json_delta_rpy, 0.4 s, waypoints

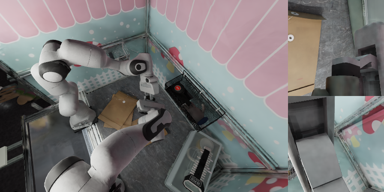R 474 39 344, 37 92 -9, 79 -36 -50, 54. L 474 50 345, -24 -67 -70, 11 -74 67, 33. Camera 232 -302 1087, 25 44 -86, 87 -49 0

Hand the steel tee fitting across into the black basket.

{"right": {"position": {"x": -0.8, "y": -1.9, "z": -0.1}, "rotation": {"roll": -0.1, "pitch": 0.3, "yaw": 0.1}, "grip": 0.17}, "left": {"position": {"x": -1.5, "y": -0.4, "z": 0.1}, "rotation": {"roll": 0.4, "pitch": -0.3, "yaw": -0.2}, "grip": 0.86}}
